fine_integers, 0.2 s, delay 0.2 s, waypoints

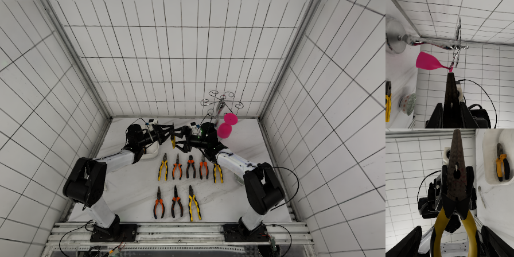R 357 34 268, 25 96 -12, -11 -9 -99, 79. L 426 52 256, 49 -87 0, 8 4 100, 20. Camera -116 -55 899, 65 0 -76, 0 -100 0
35677,3405,26813,-16681,2897,-1307,7887,42569,5197,25566,15102,4706,3270,2026

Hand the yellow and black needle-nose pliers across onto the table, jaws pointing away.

35699,3269,26641,-16633,2953,-1252,7988,42627,5210,25632,15130,4757,3285,0
